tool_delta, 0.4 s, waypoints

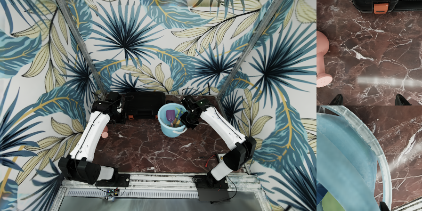R 189 680 378, -12 99 10, 70 16 -70, 15. L -226 647 388, -5 95 30, 100 5 -1, 59. Camera 886, 2 78 62, 100 -3 0

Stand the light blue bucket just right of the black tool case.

R579494491507505527485 L487444544514486470499
